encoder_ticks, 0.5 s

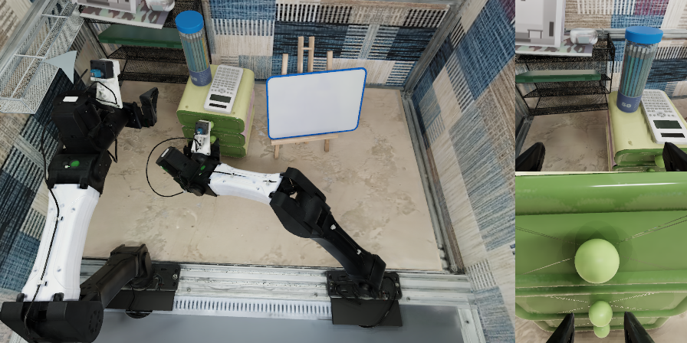R joints 65 139 114 -21 66 46, 375 146 141, 94 -12 -32, -14 -99 -3, 42. L joints 2 53 61 -17 12 2, 344 285 382, 97 -17 -19, -17 -99 1, 92. Camera -144 -7 907, 48 1 -88, 3 -100 1
2786,3630,3347,1807,2796,2567,42,2074,2657,2744,1854,2184,2070,92

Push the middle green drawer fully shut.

2754,3665,3354,1860,2758,2515,43,2074,2657,2744,1855,2184,2070,93
